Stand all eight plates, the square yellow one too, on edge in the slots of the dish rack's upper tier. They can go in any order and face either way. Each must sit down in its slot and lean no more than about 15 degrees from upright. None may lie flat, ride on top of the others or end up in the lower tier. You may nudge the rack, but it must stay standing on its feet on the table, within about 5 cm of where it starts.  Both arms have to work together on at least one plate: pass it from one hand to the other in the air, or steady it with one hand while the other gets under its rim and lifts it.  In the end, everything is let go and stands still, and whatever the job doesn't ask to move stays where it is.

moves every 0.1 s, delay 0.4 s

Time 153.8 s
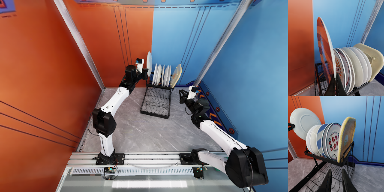C550 R568622370471495596594514530019 L504596404562503579578483440003

L507477496512503496498
L506476497512502496498
L504476497511502496498
L502478497510501496498
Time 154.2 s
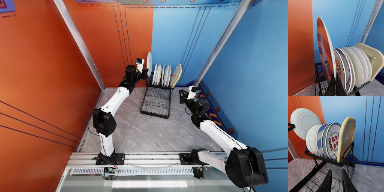C550 R568622370471495596594514530019 L504597404562504578578484439003

L500481498508500497498
L499485499506499497498
L499491499504499498498
L499495500
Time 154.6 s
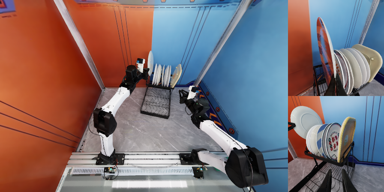C550 R568622370471495596594514530019 L506595404564500577576486437003

hold
L498502501
L499503501
L499503500
